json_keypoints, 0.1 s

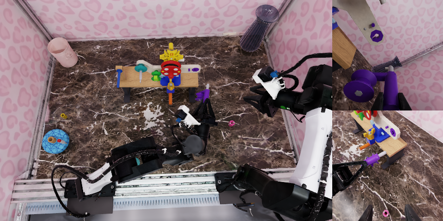R 270 -294 279, 49 59 -65, 77 -64 0, 41. L 288 -164 182, 96 -22 14, -23 -44 87, 18. Camera 5 -2 879, 34 -1 -94, -4 -100 0
{"right": {"points": [211.0, -364.3, 356.4, 246.3, -274.3, 279.0, 293.2, -313.6, 278.8]}, "left": {"points": [172.1, -137.3, 164.3, 283.4, -172.4, 198.1, 292.2, -155.9, 165.1]}}

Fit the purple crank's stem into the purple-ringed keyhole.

{"right": {"points": [211.0, -364.3, 356.4, 246.6, -274.5, 279.0, 292.9, -313.3, 278.8]}, "left": {"points": [185.5, -135.3, 171.1, 302.4, -155.9, 192.2, 305.1, -150.2, 170.3]}}
